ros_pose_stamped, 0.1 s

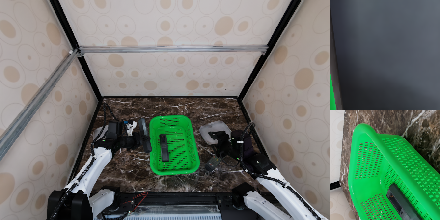R 246 -188 203, 73 38 -57, -50 -26 -82, 72. L 259 157 177, 37 -74 -56, -5 -61 79, 47. Camera -129 65 881, 65 -1 -76, -1 -100 1
right_pose: {position: {x: 0.2465, y: -0.1879, z: 0.2033}, orientation: {x: -0.756, y: 0.460, z: -0.240, w: 0.399}}
right_gripper: {position: 0.0721}
left_pose: {position: {x: 0.2593, y: 0.1574, z: 0.1769}, orientation: {x: 0.880, y: 0.063, z: 0.182, w: 0.434}}
left_gripper: {position: 0.0473}

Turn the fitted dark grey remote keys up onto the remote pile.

right_pose: {position: {x: 0.2498, y: -0.1480, z: 0.2257}, orientation: {x: -0.731, y: 0.384, z: -0.237, w: 0.512}}
right_gripper: {position: 0.0720}
left_pose: {position: {x: 0.2590, y: 0.1150, z: 0.2155}, orientation: {x: 0.813, y: 0.050, z: 0.180, w: 0.552}}
left_gripper: {position: 0.0028}
